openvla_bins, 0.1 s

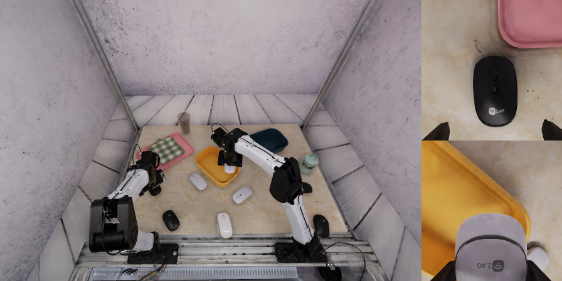R 98 120 898, 8 51 86, 99 7 -13, 61. L -293 219 881, -20 42 89, 80 -46 39, 85. Camera 885, -1 -65 -76

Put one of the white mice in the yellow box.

126 127 129 129 125 126 165 128 128 128 128 128 128 255
